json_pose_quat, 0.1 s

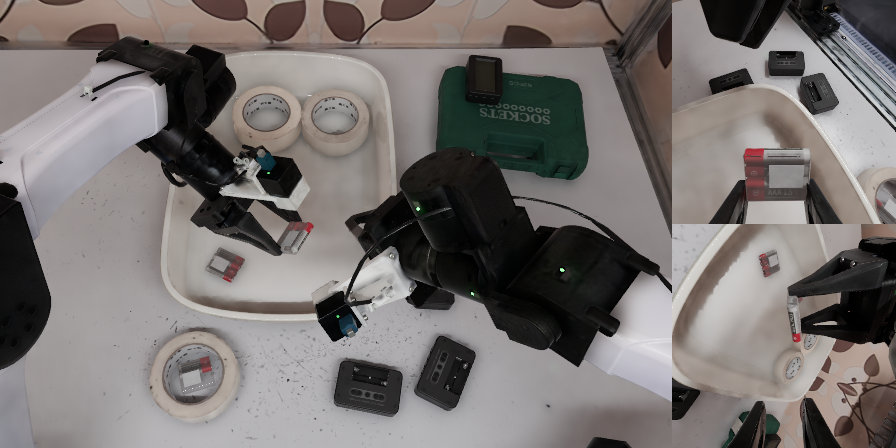R 264 -58 208, 54 48 -69, 49 49 72, 25. L 296 35 153, -39 -67 -64, -87 49 1, 41. Camera 0 2 729, 47 -5 -88, -4 -100 4
{"right": {"position": [0.264, -0.058, 0.208], "rotation": [0.169, 0.361, 0.846, 0.354], "gripper": 0.025}, "left": {"position": [0.296, 0.035, 0.153], "rotation": [0.371, 0.456, -0.781, 0.211], "gripper": 0.041}}

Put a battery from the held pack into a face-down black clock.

{"right": {"position": [0.252, -0.009, 0.209], "rotation": [0.164, 0.262, 0.872, 0.380], "gripper": 0.024}, "left": {"position": [0.289, 0.028, 0.165], "rotation": [0.399, 0.439, -0.772, 0.229], "gripper": 0.025}}
